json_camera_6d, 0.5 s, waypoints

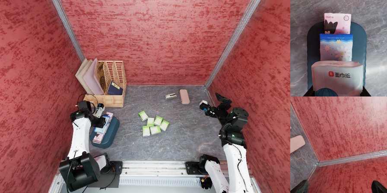R 392 19 683, -6 -70 72, 29 -70 -65, 82. L -298 177 790, 7 31 95, 98 17 -13, 45. Camera 879, 0 -63 -77
{"right": {"position": [0.392, 0.019, 0.683], "rotation": [-0.955, -0.173, -0.242, 0.292, -0.698, -0.654], "gripper": 0.082}, "left": {"position": [-0.298, 0.177, 0.790], "rotation": [0.199, -0.936, 0.291, 0.977, 0.168, -0.129], "gripper": 0.045}}

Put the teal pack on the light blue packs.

{"right": {"position": [0.392, 0.019, 0.683], "rotation": [-0.954, -0.174, -0.244, 0.294, -0.698, -0.653], "gripper": 0.082}, "left": {"position": [-0.301, 0.184, 0.800], "rotation": [0.209, -0.942, 0.262, 0.973, 0.175, -0.147], "gripper": 0.040}}
